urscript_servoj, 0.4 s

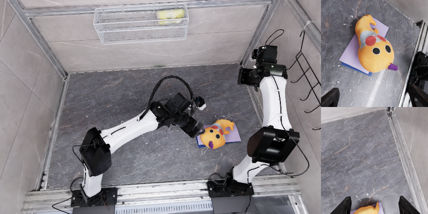R joints -14 98 101 -59 0 -2, 418 -413 263, 54 -13 -83, -24 -97 0, 62. L joints -57 113 99 -38 19 -8, 241 -161 189, 5 -67 -74, -83 -44 35, 89. Camera -116 1 958, 51 -2 -86, -6 -100 -2
servoj([-0.2530, 1.7053, 1.7622, -1.0324, 0.0000, -0.0271]) # right
rq_move(80) # right
servoj([-0.9899, 1.9721, 1.7279, -0.6606, 0.3299, -0.1437]) # left
rq_move(4) # left

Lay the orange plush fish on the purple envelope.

rq_move(79) # right
servoj([-0.9802, 1.9592, 1.7044, -0.6543, 0.3470, -0.1300]) # left
rq_move(1) # left
